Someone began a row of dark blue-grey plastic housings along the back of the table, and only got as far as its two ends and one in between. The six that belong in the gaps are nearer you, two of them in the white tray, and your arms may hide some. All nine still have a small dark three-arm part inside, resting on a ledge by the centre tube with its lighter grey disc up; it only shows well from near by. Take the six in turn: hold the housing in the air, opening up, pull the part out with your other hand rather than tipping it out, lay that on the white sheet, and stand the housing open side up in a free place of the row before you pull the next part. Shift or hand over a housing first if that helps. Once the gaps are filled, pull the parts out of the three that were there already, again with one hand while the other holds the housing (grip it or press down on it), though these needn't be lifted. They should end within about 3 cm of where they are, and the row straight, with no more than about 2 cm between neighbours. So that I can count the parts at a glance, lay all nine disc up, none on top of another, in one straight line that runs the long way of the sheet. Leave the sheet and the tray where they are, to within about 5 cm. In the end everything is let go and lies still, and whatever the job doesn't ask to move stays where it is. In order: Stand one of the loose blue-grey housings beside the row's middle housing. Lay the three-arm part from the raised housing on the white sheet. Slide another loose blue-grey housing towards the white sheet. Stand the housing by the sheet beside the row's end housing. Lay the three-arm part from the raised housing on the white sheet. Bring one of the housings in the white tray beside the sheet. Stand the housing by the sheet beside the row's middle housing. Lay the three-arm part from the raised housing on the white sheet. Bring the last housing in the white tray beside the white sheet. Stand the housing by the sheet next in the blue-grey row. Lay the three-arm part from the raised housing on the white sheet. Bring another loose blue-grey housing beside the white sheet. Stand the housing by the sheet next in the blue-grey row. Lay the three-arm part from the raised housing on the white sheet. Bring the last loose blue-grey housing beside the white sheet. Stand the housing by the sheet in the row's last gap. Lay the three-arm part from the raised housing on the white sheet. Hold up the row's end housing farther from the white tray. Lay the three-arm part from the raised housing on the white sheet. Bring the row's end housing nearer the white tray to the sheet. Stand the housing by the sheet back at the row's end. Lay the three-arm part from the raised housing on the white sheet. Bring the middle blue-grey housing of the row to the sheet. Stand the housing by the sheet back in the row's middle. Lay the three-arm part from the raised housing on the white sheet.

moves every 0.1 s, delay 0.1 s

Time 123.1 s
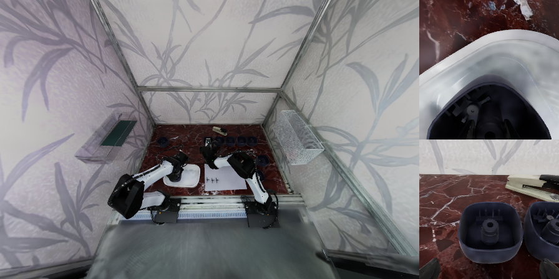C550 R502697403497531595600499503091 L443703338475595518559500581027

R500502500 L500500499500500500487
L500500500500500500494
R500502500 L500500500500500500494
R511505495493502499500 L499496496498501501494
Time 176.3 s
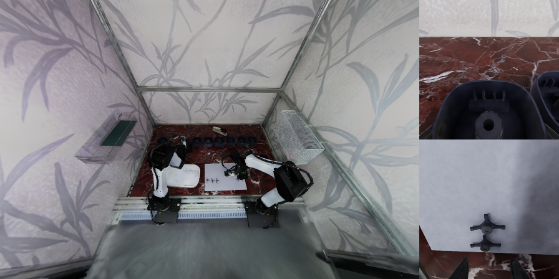C550 R564704338515599498493503600037 L452701409495532595600501505084

R561481540501492497500 L501506519
R564483542501492496500 L502504515
R565484542500492496500 L502504511
R565488541498492495500 L502504506
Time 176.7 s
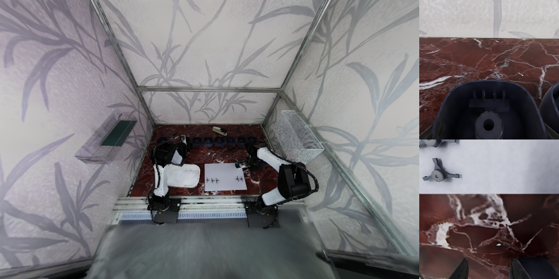C550 R586697352515599501495500600037 L451703415494531595600500506084

R565489540497493495500 L502504503
R561490537498495495500 L502504501
R558490535499496496500 L502502501
R544493526499498496500 L502501501
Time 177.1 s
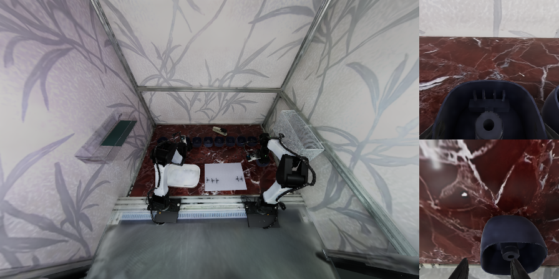C550 R603693364517599501495500600037 L451704415495531595600500506084

R533496520499499497500 L502500501
R518500510498499497500 L502500501
R511502505498499498500 L502500501
R507502502498499498500
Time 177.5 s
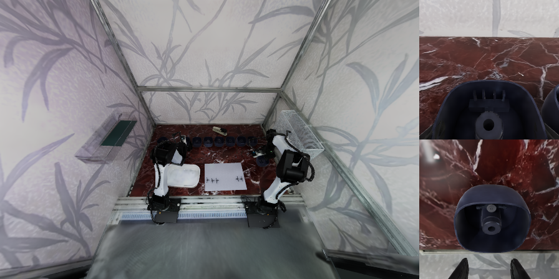C550 R612691370518598502495499600037 L451704416496531595600500505084

R507502502
R507502503
R507502503
R506501503
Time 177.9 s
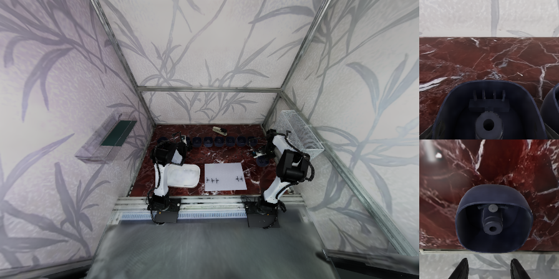C550 R612691369518598501494500600037 L451704416496531595600500504084

R505501502
R503500502
hold
hold
